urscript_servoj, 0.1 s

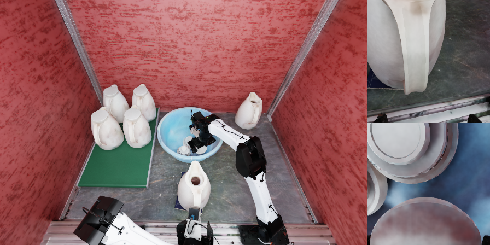R joints 30 135 118 -67 0 -1, 416 -60 57, 10 6 -99, 52 -85 0, 89. L joints -112 95 72 -70 -54 -108, 15 -10 169, 76 -28 -58, -21 -96 19, 67. Camera -125 66 867, 67 -3 -74, -2 -100 3
servoj([0.5202, 2.3508, 2.0544, -1.1653, -0.0045, -0.0153]) # right
rq_move(3) # right
servoj([-1.9627, 1.6635, 1.2564, -1.2163, -0.9487, -1.8827]) # left
rq_move(65) # left

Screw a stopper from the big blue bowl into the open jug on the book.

servoj([0.5202, 2.3513, 2.0553, -1.1653, -0.0042, -0.0153]) # right
rq_move(119) # right
servoj([-1.9381, 1.6944, 1.2490, -1.2099, -0.9440, -1.8761]) # left
rq_move(62) # left
